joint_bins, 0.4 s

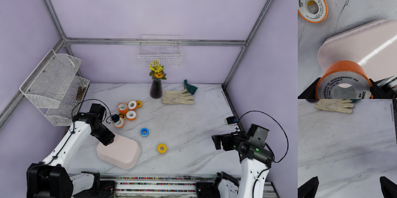R joints -31 39 43 -55 -27 -31, 208 -333 191, 69 12 -71, 17 -98 0, 95. L joints -6 70 55 -65 6 32, 224 260 132, 16 -14 -98, -63 -77 0, 67. Camera -139 36 880, 65 0 -76, 1 -100 0

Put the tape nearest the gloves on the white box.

128 128 128 128 128 128 255 128 128 128 128 128 128 149
